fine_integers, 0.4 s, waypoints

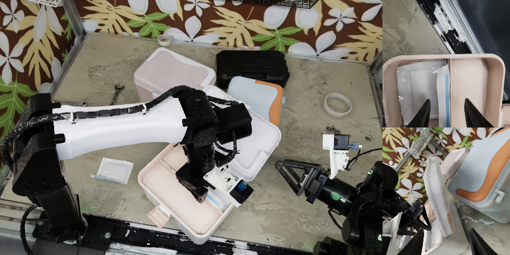R 177 -178 195, 52 83 -20, 48 -48 -74, 63. L 109 -13 144, -29 -17 -94, -83 53 16, 45. Camera -104 -12 755, 52 8 -85, 16 -99 0
17742,-17754,19479,-18618,-1506,-9034,6348,10908,-1273,14422,13778,-24418,78,4495

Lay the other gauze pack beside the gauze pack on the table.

17740,-17752,19471,-18618,-1514,-9037,6392,11035,-1526,14069,13858,-24408,85,4549
